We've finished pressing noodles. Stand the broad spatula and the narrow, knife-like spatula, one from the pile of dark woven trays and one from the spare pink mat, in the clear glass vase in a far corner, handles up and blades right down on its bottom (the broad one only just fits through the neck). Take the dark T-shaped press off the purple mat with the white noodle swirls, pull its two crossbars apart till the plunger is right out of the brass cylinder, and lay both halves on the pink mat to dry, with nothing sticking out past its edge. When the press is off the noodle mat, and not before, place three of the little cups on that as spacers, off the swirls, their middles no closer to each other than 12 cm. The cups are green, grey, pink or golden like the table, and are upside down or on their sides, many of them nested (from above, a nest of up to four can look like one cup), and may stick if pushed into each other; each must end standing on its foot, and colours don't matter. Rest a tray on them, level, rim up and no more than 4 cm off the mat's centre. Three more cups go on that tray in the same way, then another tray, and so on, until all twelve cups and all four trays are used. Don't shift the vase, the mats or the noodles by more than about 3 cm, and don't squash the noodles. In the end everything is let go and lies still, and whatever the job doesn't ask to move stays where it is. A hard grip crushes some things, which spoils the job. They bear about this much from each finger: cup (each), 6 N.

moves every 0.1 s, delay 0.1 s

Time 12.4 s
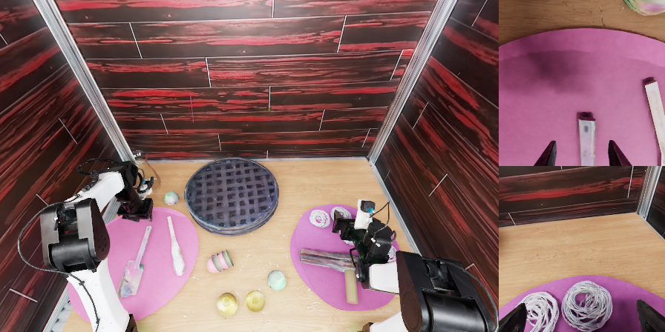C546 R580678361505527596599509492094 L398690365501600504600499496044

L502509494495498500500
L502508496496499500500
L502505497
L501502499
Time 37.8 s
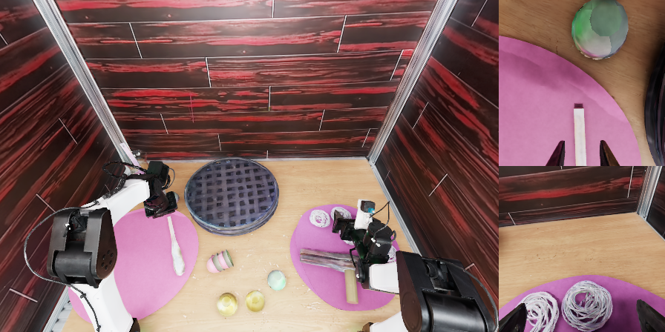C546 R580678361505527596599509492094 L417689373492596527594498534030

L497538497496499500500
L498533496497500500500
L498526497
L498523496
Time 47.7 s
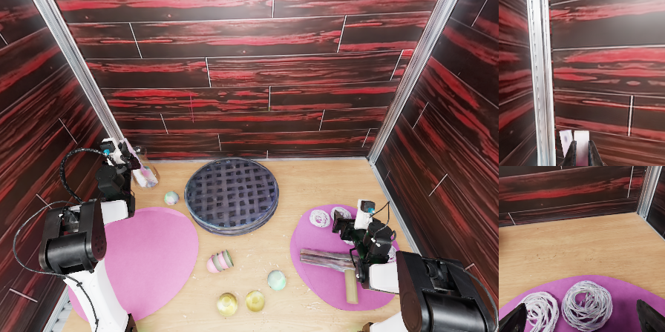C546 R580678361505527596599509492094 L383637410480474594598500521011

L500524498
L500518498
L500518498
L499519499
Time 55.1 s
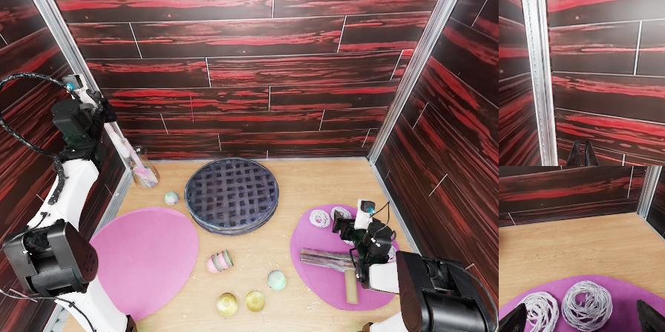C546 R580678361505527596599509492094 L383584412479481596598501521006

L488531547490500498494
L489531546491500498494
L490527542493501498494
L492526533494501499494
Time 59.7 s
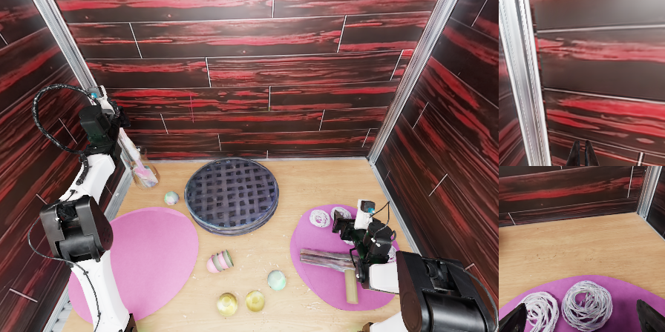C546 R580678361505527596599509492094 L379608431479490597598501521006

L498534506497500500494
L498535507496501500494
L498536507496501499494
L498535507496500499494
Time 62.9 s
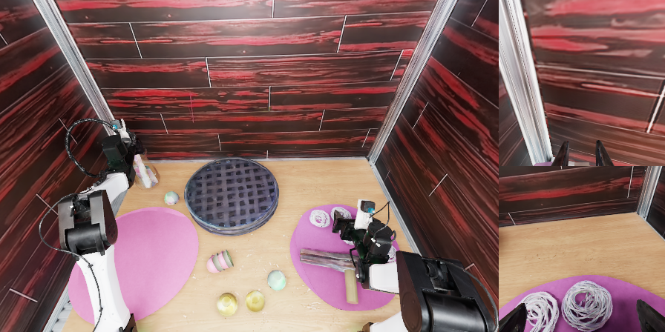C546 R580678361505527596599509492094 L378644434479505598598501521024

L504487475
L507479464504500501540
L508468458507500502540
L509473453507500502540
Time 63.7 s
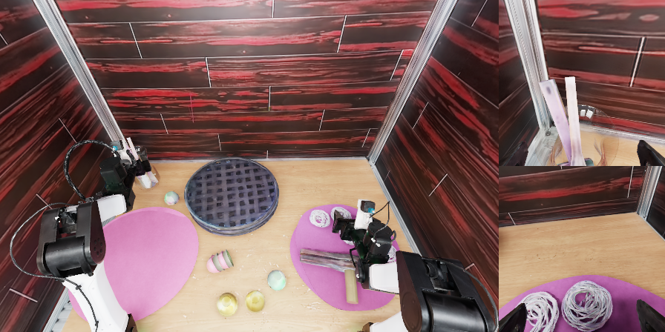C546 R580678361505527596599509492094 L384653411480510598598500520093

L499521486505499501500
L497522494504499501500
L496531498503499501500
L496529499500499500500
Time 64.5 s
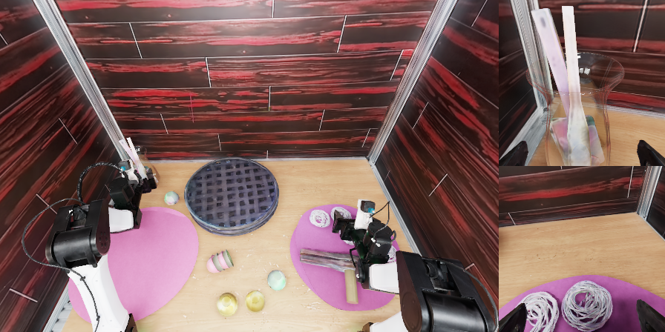C546 R580678361505527596599509492094 L385668408481510598598500520093

L496498499
L496499498
L496499498
L496499499
L497500499
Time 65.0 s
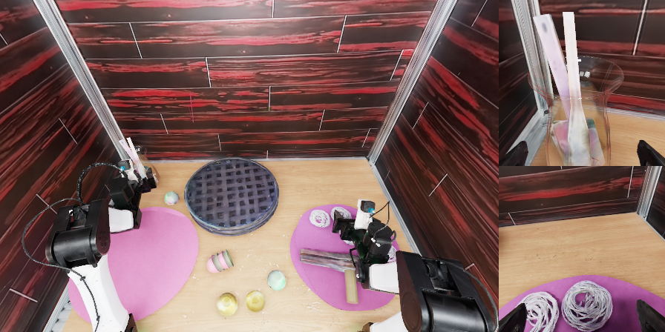C546 R580678361505527596599509492094 L385668408480509598598501520093

L498501499
hold
hold
L498502503
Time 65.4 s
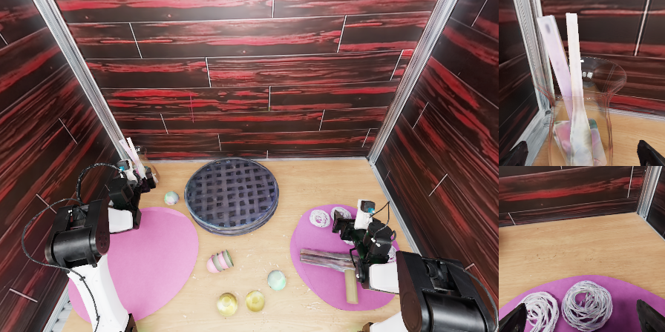C546 R580678361505527596599509492094 L384668408480509598598501520093

L497503507
L494504516
L492501525
L491496530
L491497530
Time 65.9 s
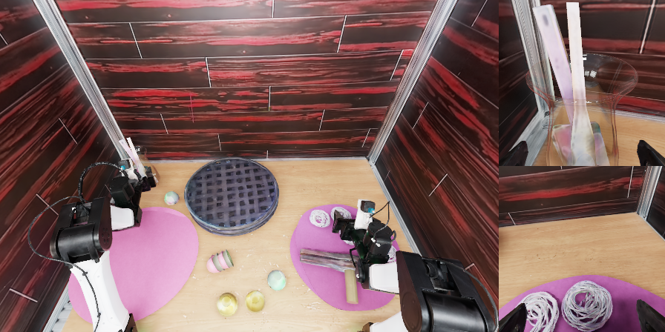C546 R580678361505527596599509492094 L383669412480509597598501520093

L492499528
L493502526
L495503520497500499500
L497503516
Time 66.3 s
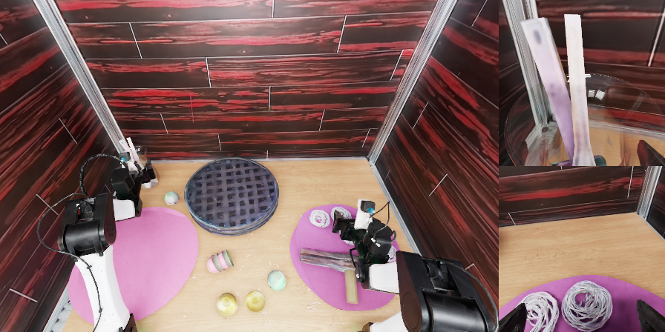C546 R580678361505527596599509492094 L380668422479507598598501521093

L498503509
L499503506
L500502504
L500501504
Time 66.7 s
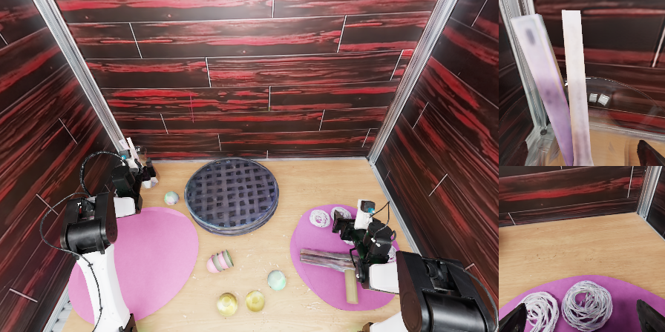C546 R580678361505527596599509492094 L380668423479508598598501521093

L500501504
L500500503
L500501502500500499476
L501502501500500499476
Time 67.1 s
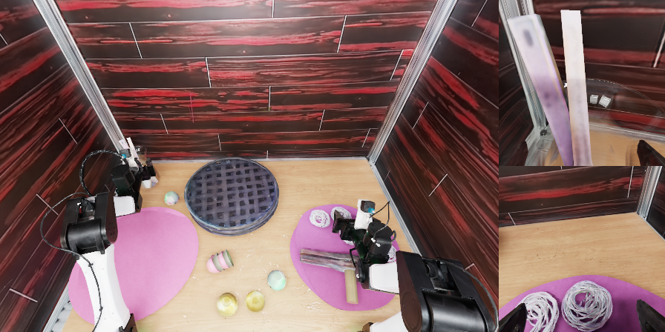C546 R580678361505527596599509492094 L380668424479509597598501521082

L501501501500500499487
L500501500500500500493
L500501500500499500493
L500501500500500500493
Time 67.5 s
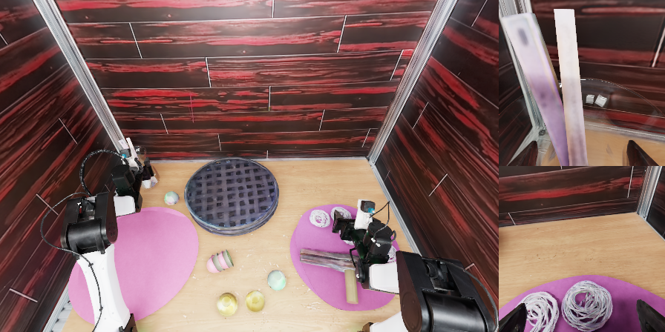C546 R580678361505527596599509492094 L380668424480509598598501520076

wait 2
L500500499
L500500499
L501498496
L502497494
L503497490
L504497486
L505497482
L506498481
L506499483
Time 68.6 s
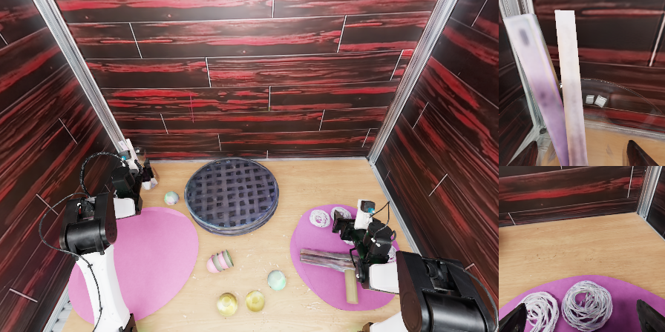C546 R580678361505527596599509492094 L381668421480507598598501520076

L505500485
L505501488
L504502490
L504502491
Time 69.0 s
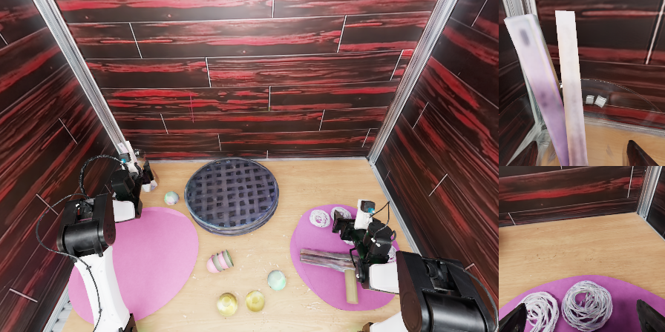C546 R580678361505527596599509492094 L381668419480507598598501520076

L504502492
L503502493
L503502493497500499490
L503502493497500499490
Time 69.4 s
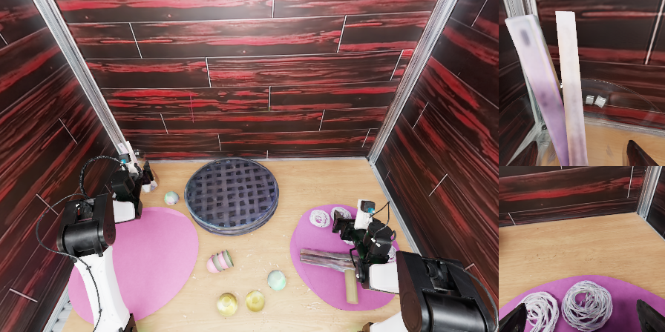C546 R580678361505527596599509492094 L381668418480506598598501520076

L503502495497500499490
L503502496497500499519
L502502497497500499519
L501500498499500499513
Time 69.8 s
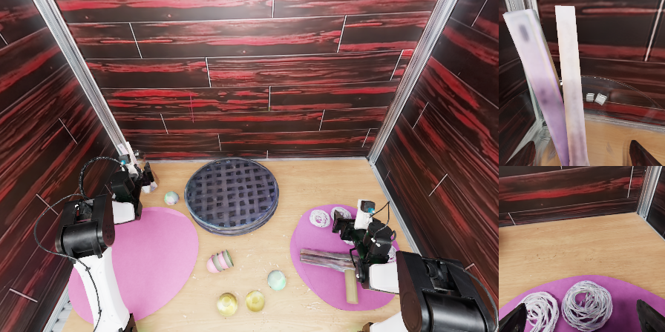C546 R580678361505527596599509492094 L382672416480512597598501520093

L500488501
L500482502505500501500
L500482502505500501500
L500485502505500501500
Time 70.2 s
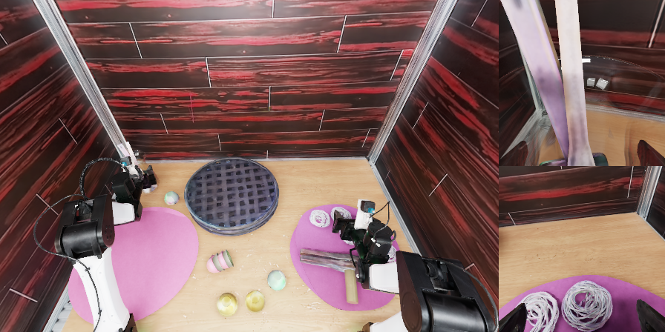C546 R580678361505527596599509492094 L382671416480513597598500521093

L500489502504500501500
L499493502503500501500
L499495502
L499496502
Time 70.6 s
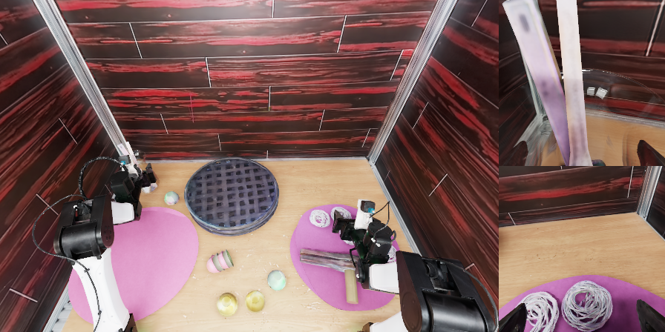C546 R580678361505527596599509492094 L382669416479510597598500521093

L500497502
hold
hold
L500502500
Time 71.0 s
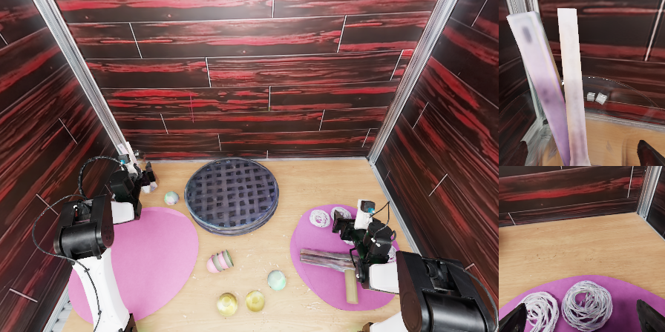C546 R580678361505527596599509492094 L381668416479509597598500521093

L500503500
L500503500
L500503500
L500503500
L500503500
L500503500
L500503500
L500502500
L500502500
L500502500
L500502500
L500502500
R499504491493501501466 L501501497
R499508482486502502466 L502500494
R497504461476504503482 L504499486501500500500
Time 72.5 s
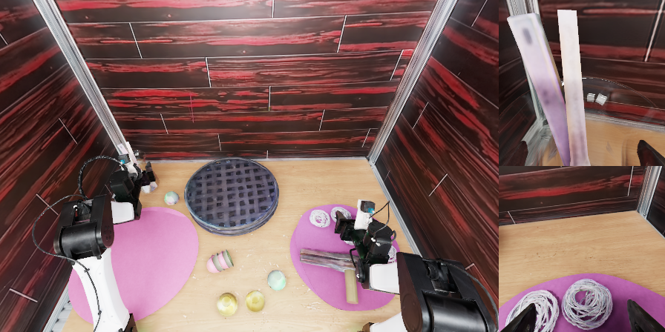C546 R580678360505530595599510492061 L381668416479509597598500521093

R495504443467505503500 L505499477
R492506426459506503500 L507495469
R490514415452506503500 L509486466
R489530406446506502500 L510477462504500501500
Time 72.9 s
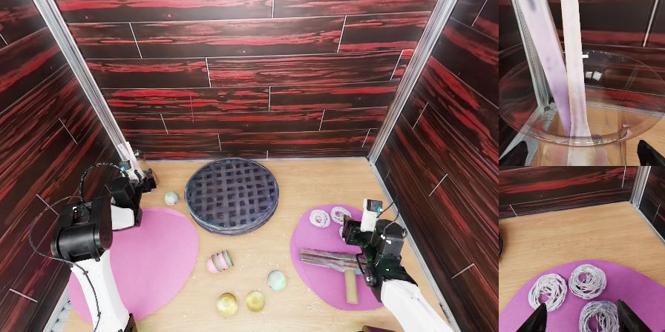C546 R577668347508545589599510487061 L383672409479512597598500521093

R488536399445506501500 L511475458504500501500
R488542404450504499500 L511475458
R491547414456502498500 L511476459
R496547434465501497500 L508482469501500501500
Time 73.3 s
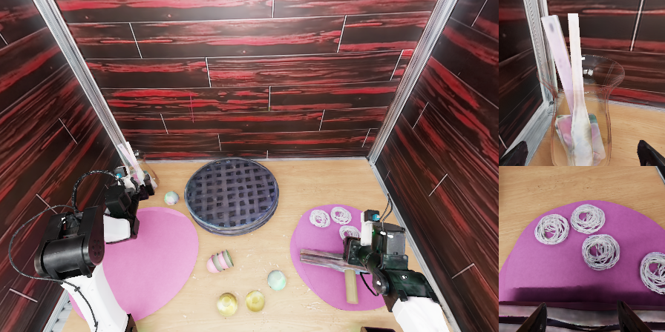C546 R571674325507576565598505483061 L386665396479510597598500521093

R499538452474501497500 L506488476
R500525469484501498500 L503495487
R502516480490502499500 L502503491
R502509487494502499500 L502505494
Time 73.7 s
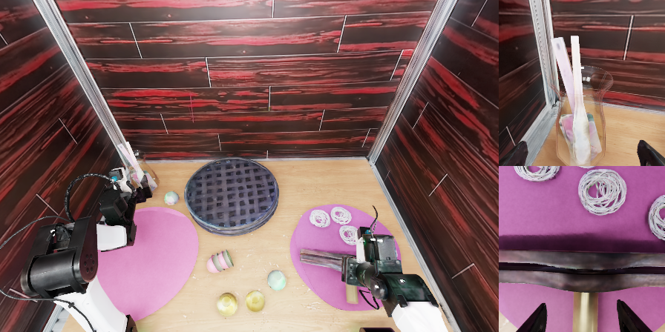C546 R570681315507587549599501483061 L387661391479507598598500521093

R502506490496501499500 L502505494
R502506491496501499500 L502505494
R502506492496501499500 L501505494
R502506493496501499500 L501504495
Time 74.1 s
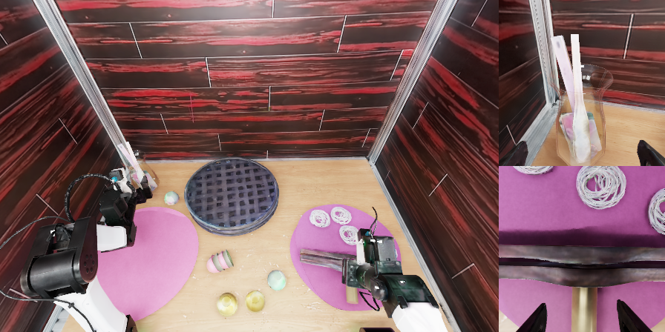C546 R570682314508587548598501482061 L388662390479508597598500521093

R501504495 L501501497
R501502497
R500501499
hold
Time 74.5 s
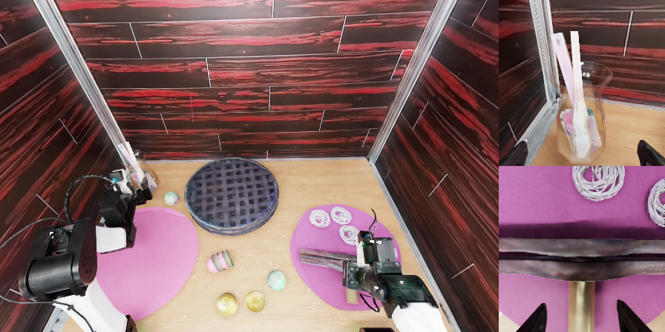C546 R571683312509588546598500482061 L388662390479509597598501521093

hold
hold
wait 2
R500504505502500500500
R500508509503501500500
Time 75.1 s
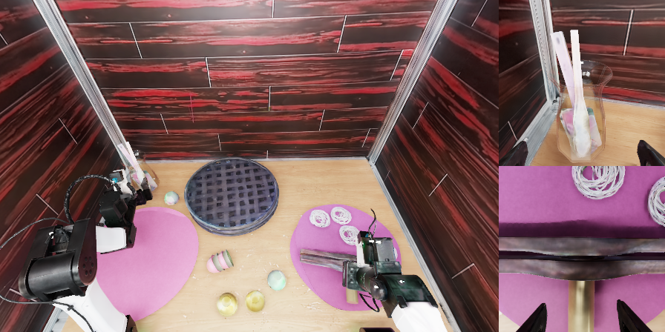C546 R571683312509589545598500482061 L388662390479509597598501521093

R500519513504501500500
R501526516505501500500
R501528515505501500500
R501525513505501500500
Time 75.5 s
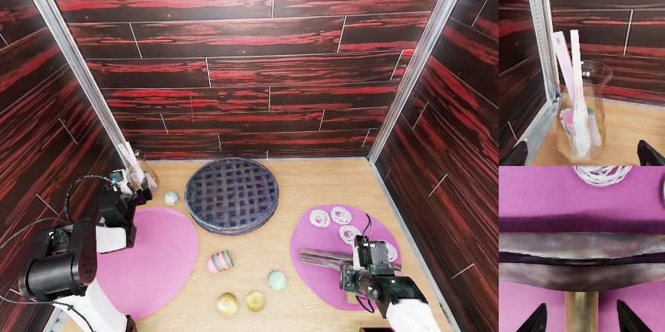C546 R571694312509590542598499481061 L388662390479509597598501521093

R501515513506501500500
R500509512506501500500
R500501511506500500500
R500497510505500500500
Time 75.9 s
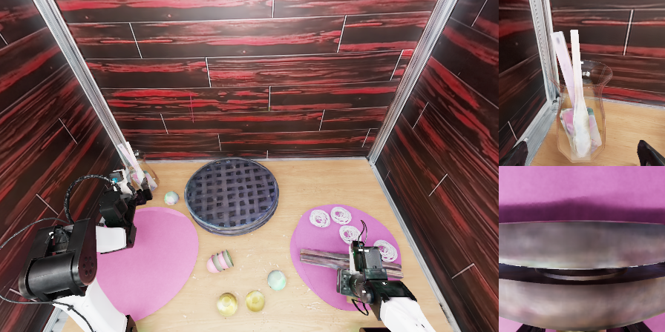C546 R571700313509590543598499480061 L388662390479509597598501521093

R500495508504500500500
R500496507504500500500
R501496506503500500500
R501496506503500500500
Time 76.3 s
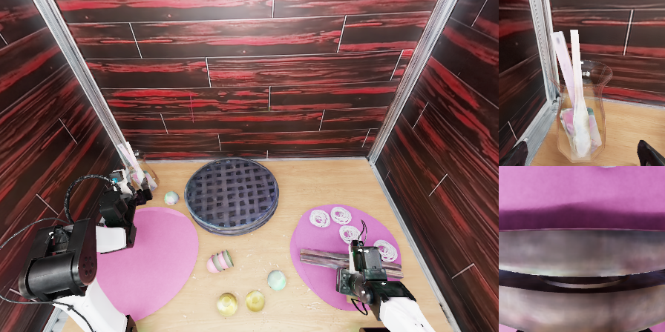C546 R571699314509589544598499480061 L388662390479509597598501521093

R501497505503500500460
R500498504502500500460
R500499502501500500460
R500499501501500500469
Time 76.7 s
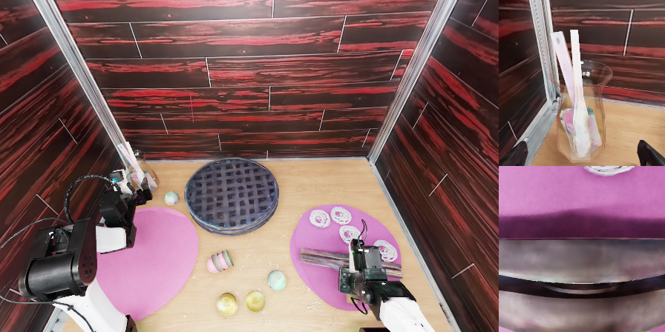C546 R571699315510589545598500480033 L388662390479509597598501521093

R500499502501500500469
R500499502501500500469
hold
R500499502
hold
R500497500500500500490 L509499499500506505477
R500495498 L518497497500511511477
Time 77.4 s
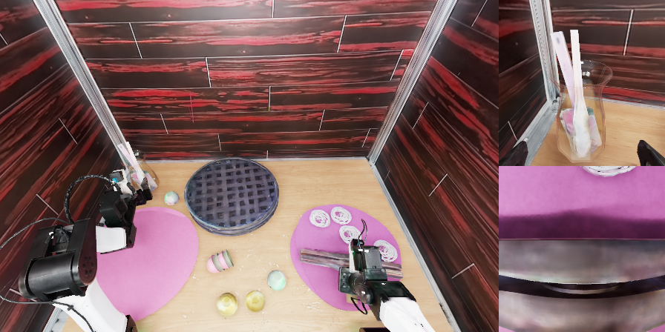C546 R571699315510588546598500480033 L388662390479510597598501520083

R500488497498500500490 L535496491500520521487
R500481495 L549491486502527529500
R500468496 L561487481505534535500
R499456499499499500490 L569486478507538539500
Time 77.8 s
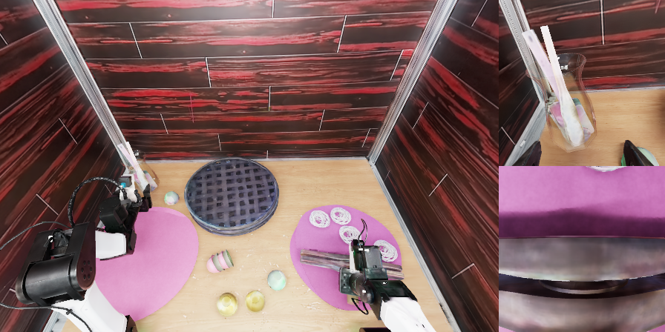C546 R571697312509591541598499480033 L397664384497510599598522501070

R494446509503494500490 L574487477511540540500
R489443515506489501490 L575489475514541541500
R475453518505478501490 L575491473518541540500
R462463518503467501490 L574492471520542539500
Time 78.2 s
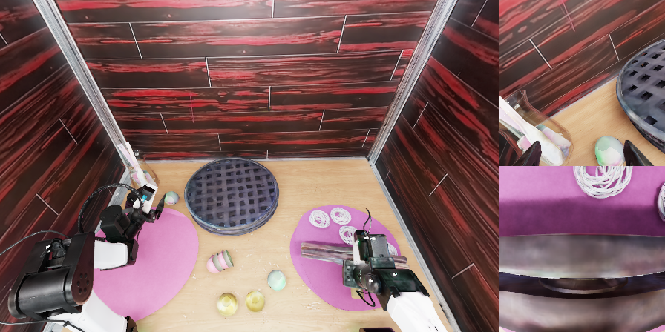C546 R570683316507589544599498486033 L417662377531507595577556471070

R449472521502458501490 L573492469525542537500
R444475524503453502490 L572492468527543536500
R442475526505451502490 L572495466531544533500
R440471529507450504490 L571498465532545531500
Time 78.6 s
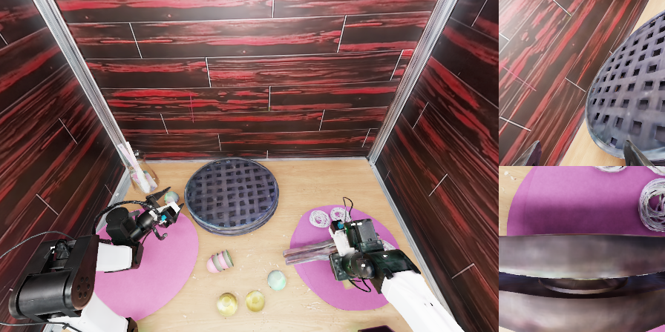C546 R556681320490592537596499528033 L438660368565503576539585464070

R438469531509449505490 L567498468535544526500
R437468532509449506490 L564500472535542523500
R437469529508448507490 L559502480529536516500
R437470526507448508490 L555502486524530512500
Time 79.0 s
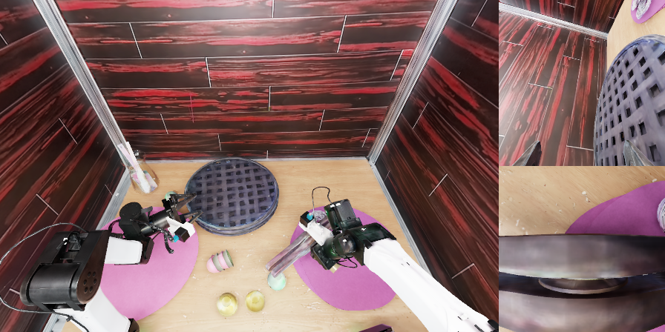C546 R541677329474592528573500569033 L458658359590500544506599487070

R437471522505447508490 L548504494514520507500
R438473516503447508490 L541506499507513504500
R439474512501447507490 L530509502501508502500
R441474508499448507490 L520510504498504502500
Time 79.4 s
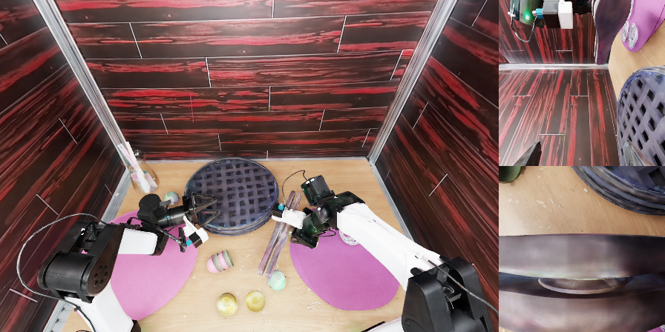C546 R525674340462592514532498595033 L472657357597499526500600503070

R444474506497452507490 L510510505497502501500
R448474503496456507490 L505509505496500501500
R459476497496467508490 L503509506496500501500
R469477491495475507490 L503508506496500501500
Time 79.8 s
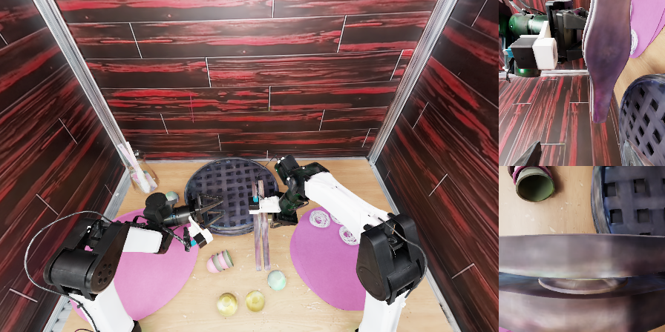C546 R509670350460591500491496599033 L474657357597499524500600504070

R483480483493485507490 L503508505495500501500
R489482482493490507490 L503508505495500501500
R492485481492494507490 L502508504496500500500
R492485482493496507490 L502506503497500500500
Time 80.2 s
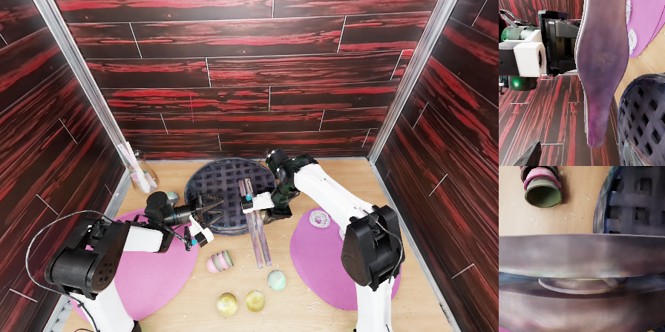C546 R507669350460592496480496598033 L475659358597500524499600502070

R491485484493497507490 L501503501
R490485486494497507490
R491486487494497507490 L500498500
R492489489495498506490 L500498500
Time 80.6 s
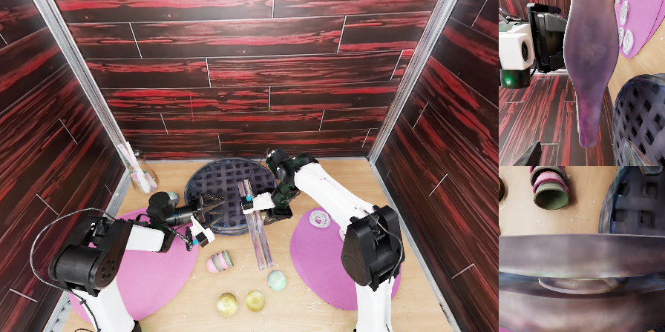C546 R507667349458591493479498598033 L475660358597501524499600500070

R494494491496498504490 L500498500
R496497494497499502490
R497498498
hold
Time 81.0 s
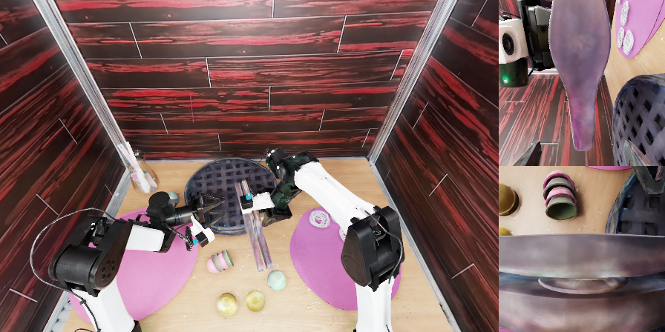C546 R505665346455589489477501597033 L475660358597501524499600500070

hold
R500502501
R500502501
R501502501
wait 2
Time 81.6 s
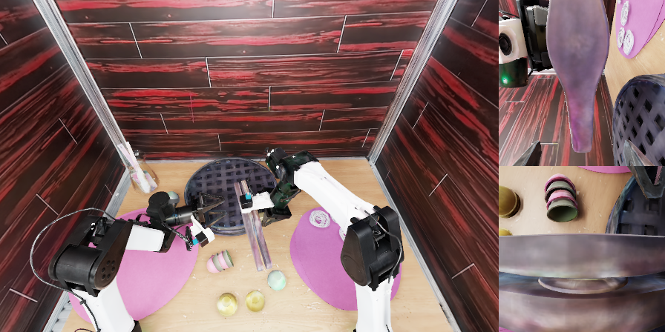C546 R505665346455588489477501597033 L475660358597501524499600500070

hold
L504499502499499499500
L508499505498498499500
L518499508497498498500
L525501510497498498500
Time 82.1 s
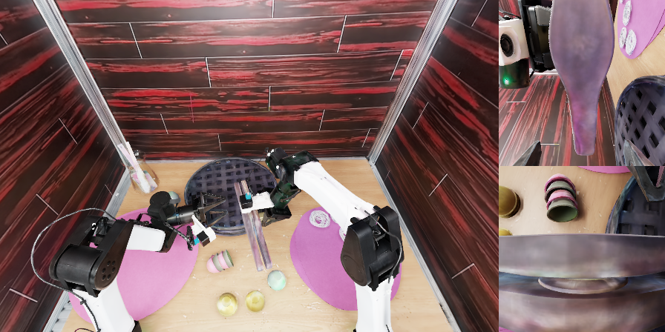C546 R505665346455588489477501597033 L478658358597500525500600500070

L527504510497498498500
L526505510497498499500
L518503508498498499500
L512502507
